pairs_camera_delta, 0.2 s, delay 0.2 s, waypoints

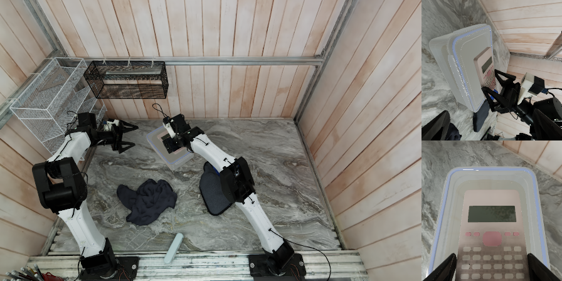R -178 5 1002, -46 8 89, 76 -49 44, 76. L -344 -20 931, 78 -8 62, 36 -75 -56, 96. Camera 890, 0 -63 -78

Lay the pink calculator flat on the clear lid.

R: position x=-6 y=-1 z=+11 rotation rx=+2.6 ry=+1.2 rz=+0.7 grip=-41 | L: position x=+0 y=+0 z=-1 rotation rx=-0.1 ry=+0.1 rz=+0.3 grip=+1
